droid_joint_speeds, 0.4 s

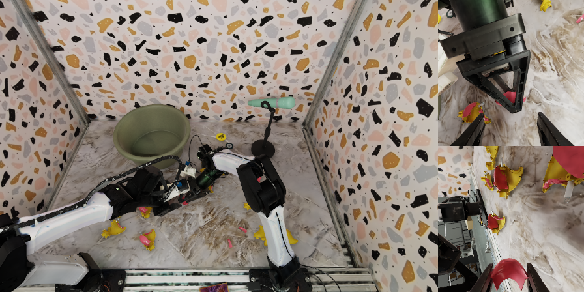R joints 32 124 87 -55 -59 -8, 256 26 76, -47 72 -52, 38 -37 -85, 36. L joints -42 75 46 -21 8 29, 239 53 119, 38 -53 -76, -91 -34 -22, 57. Camera -161 -72 876, 65 -4 -76, -2 -100 3

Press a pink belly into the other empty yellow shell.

[0.00, 0.00, 0.00, 0.00, 0.00, 0.00, 1.00, -0.02, 0.22, -0.02, 0.21, -0.02, -0.03, 0.39]
